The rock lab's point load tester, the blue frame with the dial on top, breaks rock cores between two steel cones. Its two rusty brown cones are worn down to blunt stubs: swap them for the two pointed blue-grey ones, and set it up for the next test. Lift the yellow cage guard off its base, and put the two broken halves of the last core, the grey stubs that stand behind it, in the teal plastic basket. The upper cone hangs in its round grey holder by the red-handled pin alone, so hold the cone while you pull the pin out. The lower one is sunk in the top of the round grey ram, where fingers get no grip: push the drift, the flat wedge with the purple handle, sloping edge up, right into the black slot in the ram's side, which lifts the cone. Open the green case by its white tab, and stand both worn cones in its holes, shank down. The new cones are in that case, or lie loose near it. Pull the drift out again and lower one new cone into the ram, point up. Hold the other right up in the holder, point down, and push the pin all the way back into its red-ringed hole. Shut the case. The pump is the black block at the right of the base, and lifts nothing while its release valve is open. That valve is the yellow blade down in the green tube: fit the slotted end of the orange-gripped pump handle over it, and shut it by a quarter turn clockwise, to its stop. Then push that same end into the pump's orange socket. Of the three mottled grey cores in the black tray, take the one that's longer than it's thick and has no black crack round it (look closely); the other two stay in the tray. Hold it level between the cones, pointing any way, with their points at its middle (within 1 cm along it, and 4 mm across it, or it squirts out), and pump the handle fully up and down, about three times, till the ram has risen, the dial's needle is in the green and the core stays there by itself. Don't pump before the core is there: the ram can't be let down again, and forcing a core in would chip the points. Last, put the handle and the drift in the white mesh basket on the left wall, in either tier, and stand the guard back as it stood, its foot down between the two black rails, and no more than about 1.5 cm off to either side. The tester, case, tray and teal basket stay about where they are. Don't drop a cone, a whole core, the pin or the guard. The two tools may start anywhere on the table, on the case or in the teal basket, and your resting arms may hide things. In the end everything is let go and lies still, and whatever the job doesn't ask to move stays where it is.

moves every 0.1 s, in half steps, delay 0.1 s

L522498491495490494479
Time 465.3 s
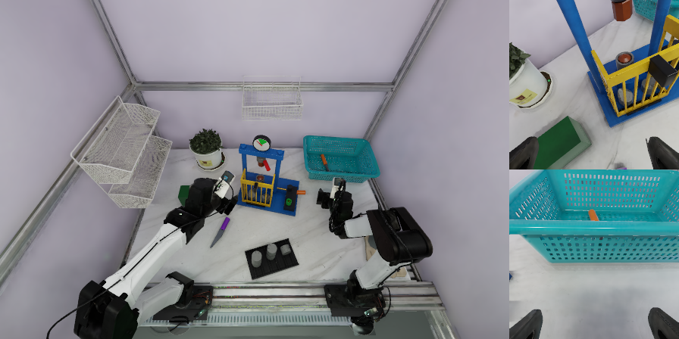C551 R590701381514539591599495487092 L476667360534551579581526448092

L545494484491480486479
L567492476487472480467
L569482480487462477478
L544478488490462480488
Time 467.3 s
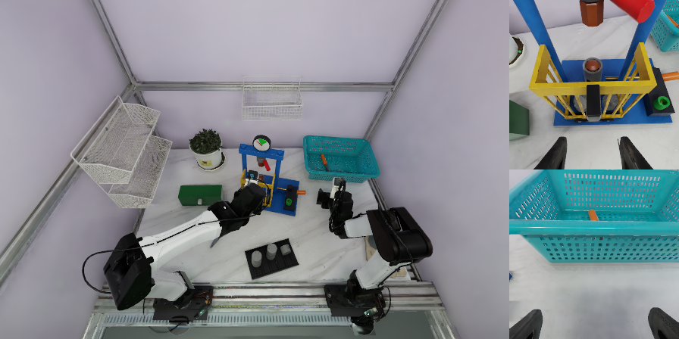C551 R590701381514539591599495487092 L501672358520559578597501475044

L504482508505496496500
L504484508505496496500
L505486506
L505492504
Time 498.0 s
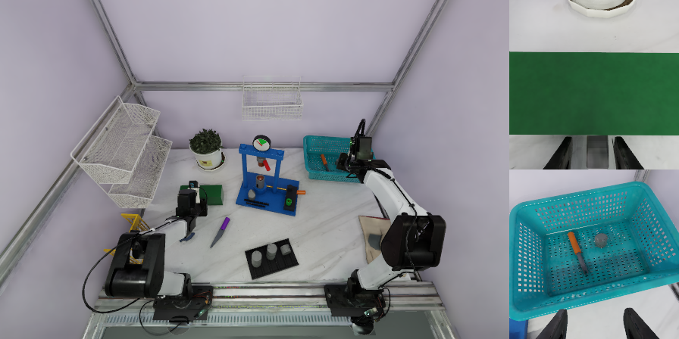C551 R598667393521568570595502469050 L440706369498566575600500503034

R439472418504506501500
R444478419504508501500
R442486421503510500500
R444492422503510500500
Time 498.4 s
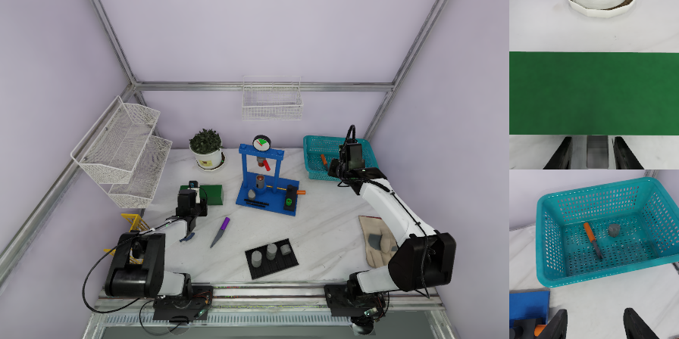C551 R586663383519566573596503472050 L440706369498566575600500503034

R444494425503512500500
R446496429503512500500
R447500431503512500500
R448502433503512500500
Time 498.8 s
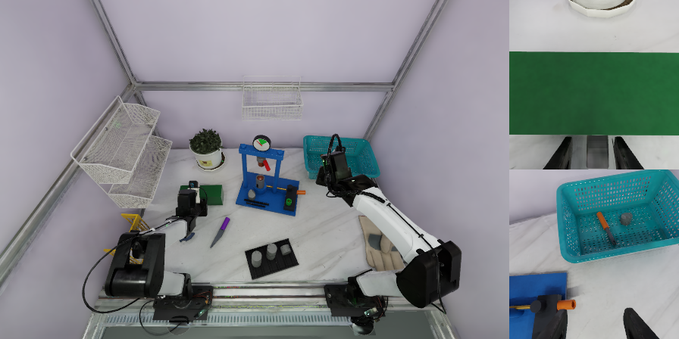C551 R573663374518565573596504473050 L440706369498566575600500503034

R451514439501514498500
R452524448498514496500
R454534455496514492500
R468536466494514491500
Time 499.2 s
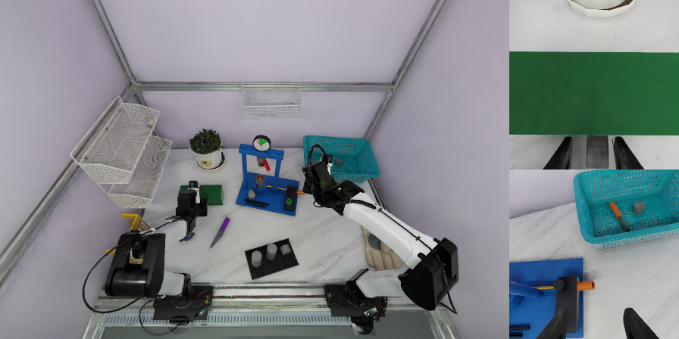C551 R560665367517566574596505474050 L440706369498566575600500503034

R466526466499514492505
R457512467504514495505
R441504465508512496500
R459496474510510497500
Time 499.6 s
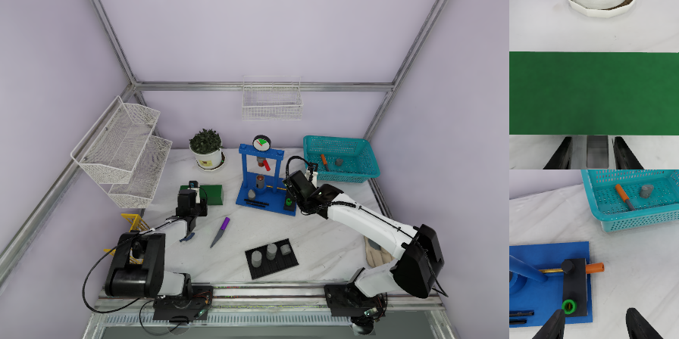C551 R550672363520568571596500473054 L440706369498566575600500503034

R463498476510512497500
R460500480510512497500
R442506481509510494500
R461504482506508495500
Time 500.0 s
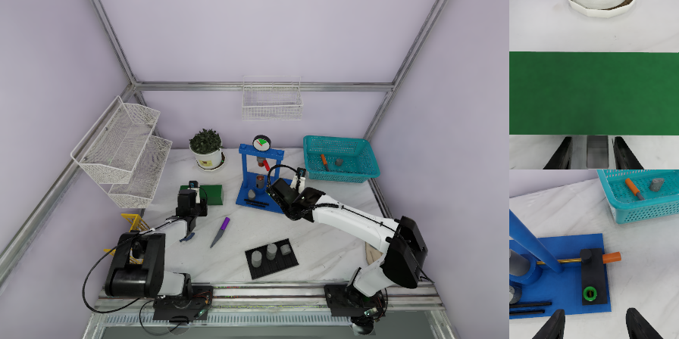C551 R539675360520566572596501472054 L440706369498566575600500503034

R464506488509510494500
R463504492511510496500
R445512493512508494500
R460508490509506494500
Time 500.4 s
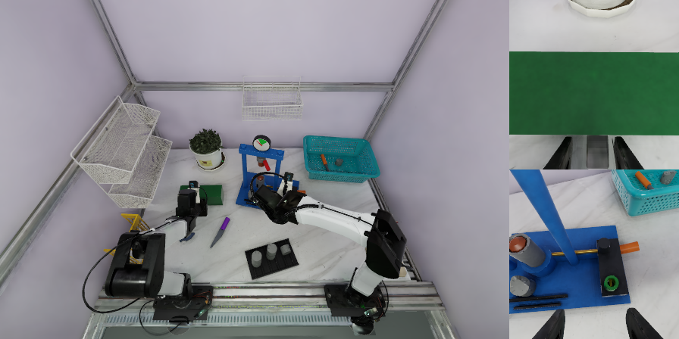C551 R529679359521565573596502471054 L440706369498566575600500503034

R462510496509506494500
R462508504509508494500
R446514509512506494500
R462512501509504492500
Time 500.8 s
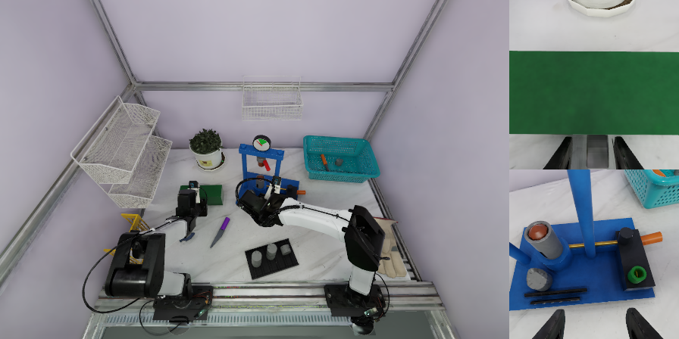C551 R519684359521564574595503470054 L440706369498566575600500503034

R466516504509504492500
R463514515510504493500
R450520522512504494500
R466514512510502493500
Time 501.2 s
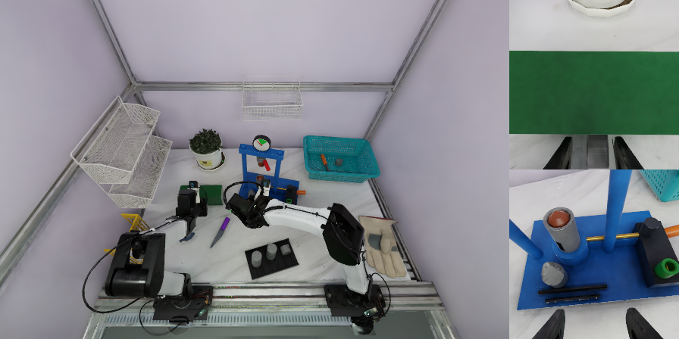C551 R510690362522563574595502470054 L440706369498566575600500503034

R467518517509502494500
R466514524509504494500
R460516532511504496500
R471518528510504493500
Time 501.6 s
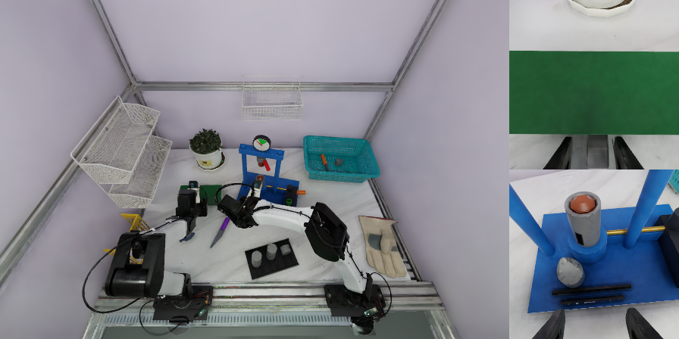C551 R502696365522562575595503470054 L440706369498566575600500503034

R489516524509504492500
R496506525509504492500
R497500523509504492500
R502498524509502492500
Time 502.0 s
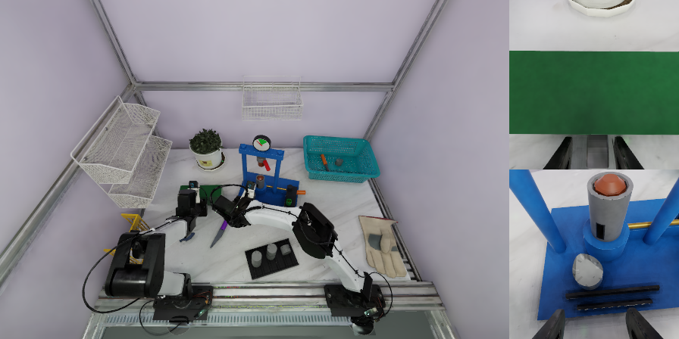C551 R497702368522561576595503470054 L440706369498566575600500503034

R507498520507502490500
R508498519507502490500
R507498518506502492500
R505498516506502492500
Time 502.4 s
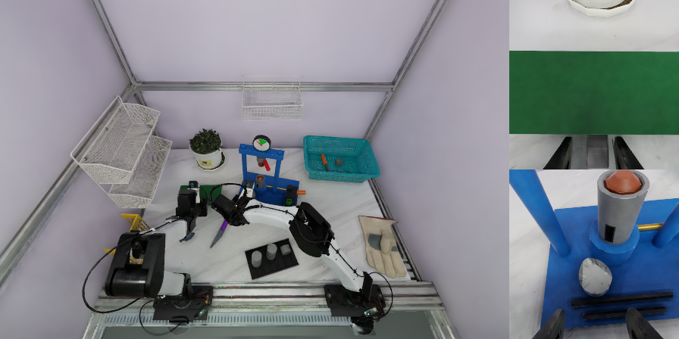C551 R496704371522561576595503470054 L440706369498566575600500503034

R506496515506504492500
R509492512506504492500
R510490507506504492500
R515490504504502491500
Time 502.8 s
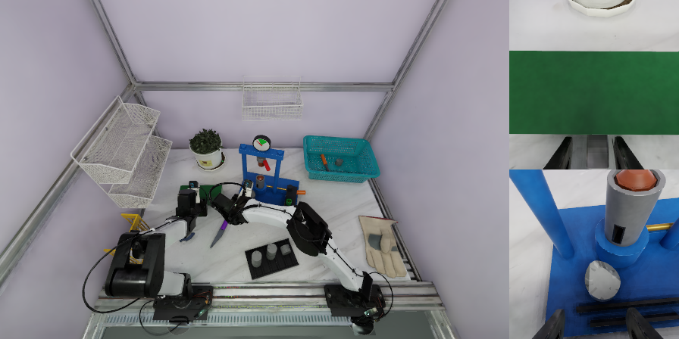C551 R495705373522560577595504470054 L440706369498566575600500503034

R515488504504502491500
R515488504504502491500
R516490502504504491500
R513490503504504491500
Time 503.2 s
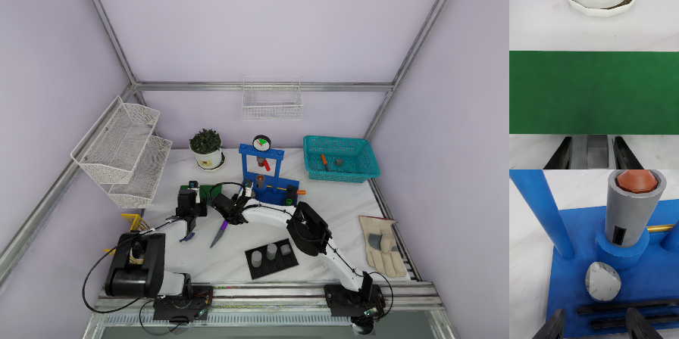C551 R495705373522560577595503470054 L440706369498566575600500503034

R510492500503502492500
R507496500
R506500499
R504502498
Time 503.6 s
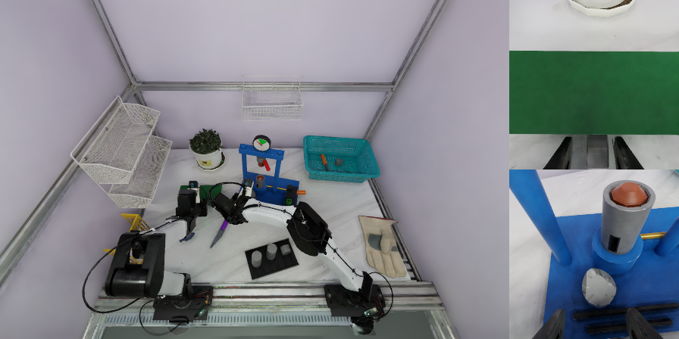C551 R496703374524557578595501469054 L440706369498566575600500503034

hold
hold
hold
R503512510 L504500498500502500495
R507520520 L508500499500502500495
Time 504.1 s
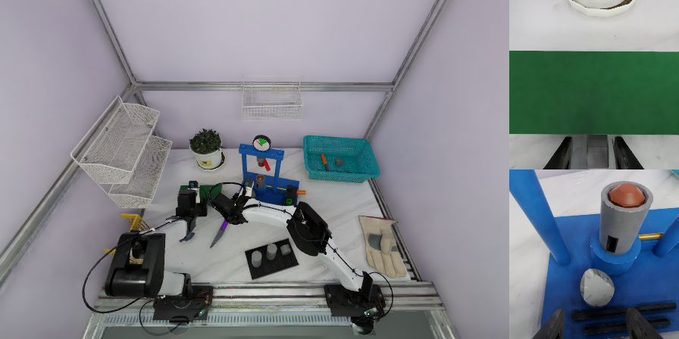C551 R496703373525557578595501469054 L440706369498566575600500503033

R510528530 L508500499500502500495
R508532532 L506500499500502500495
R505532524 L504500498500502500495
R497524513 L503500500500500500495
